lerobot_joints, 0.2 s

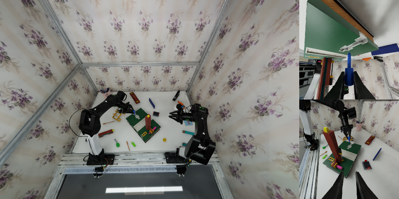R joints -23 78 67 -85 -68 -92, 247 -241 253, 33 88 -35, 93 -37 -5, 22. L joints -18 113 92 -57 42 -105, 359 72 136, -5 -68 -73, 99 -11 4, 16. Camera -128 -71 883, 65 -1 -76, -2 -100 0
{"right_j1.pos": -23.2, "right_j2.pos": 78.1, "right_j3.pos": 67.0, "right_j4.pos": -84.5, "right_j5.pos": -68.5, "right_j6.pos": -92.4, "right_grip.pos": 27, "left_j1.pos": -17.9, "left_j2.pos": 112.5, "left_j3.pos": 91.9, "left_j4.pos": -56.5, "left_j5.pos": 41.5, "left_j6.pos": -105.4, "left_grip.pos": 19}

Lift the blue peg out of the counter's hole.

{"right_j1.pos": -23.2, "right_j2.pos": 78.1, "right_j3.pos": 67.0, "right_j4.pos": -84.5, "right_j5.pos": -68.5, "right_j6.pos": -92.4, "right_grip.pos": 26, "left_j1.pos": -21.7, "left_j2.pos": 104.2, "left_j3.pos": 87.2, "left_j4.pos": -59.8, "left_j5.pos": 31.2, "left_j6.pos": -102.2, "left_grip.pos": 0}
